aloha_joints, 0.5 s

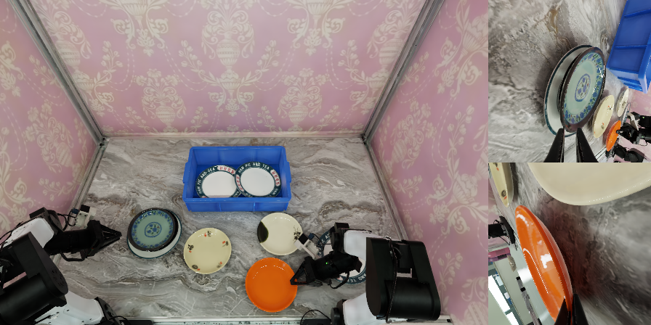R joints -5 86 27 -48 -47 -21, 132 -193 28, -15 75 -65, 8 -64 -76, 4. L joints 38 88 47 -52 47 10, 253 346 79, 42 -60 -68, 30 -62 73, 13. Camera -118 -49 887, 63 0 -78, 0 -100 -1
[0.671, 1.534, 0.819, -0.906, 0.819, 0.179, 0.14, -0.089, 1.494, 0.474, -0.846, -0.823, -0.368, 0.04]

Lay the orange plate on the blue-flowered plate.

[0.410, 1.132, 0.745, -1.061, 0.804, -0.131, 0.42, 0.013, 1.365, 0.682, -1.100, -0.848, -0.304, 0.00]
